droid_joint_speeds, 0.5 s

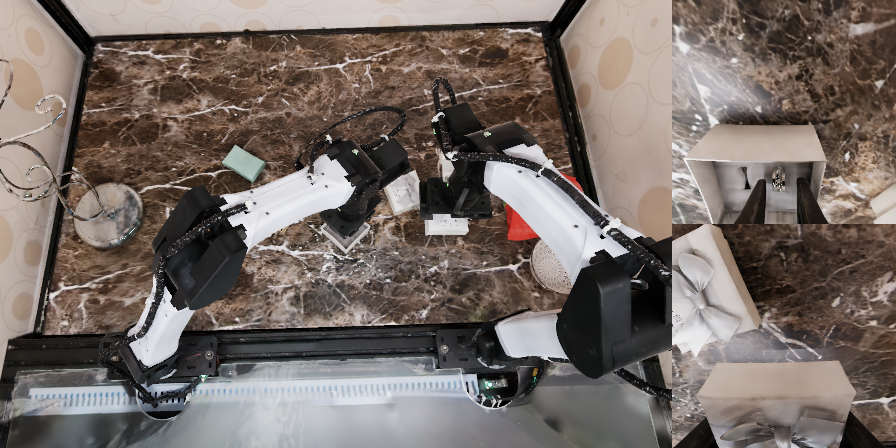R joints 17 88 61 -63 0 18, 246 -232 92, -1 0 -100, -3 -100 0, 76. L joints -56 131 105 -64 1 -100, 249 -52 36, -1 0 -100, 71 -71 -1, 21. Camera 4 -27 811, 30 0 -95, -3 -100 -1

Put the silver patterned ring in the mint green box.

[0.00, 0.00, 0.00, 0.00, 0.00, 0.00, 0.23, -0.01, 0.00, 0.00, 0.00, -0.01, 0.00, 0.89]
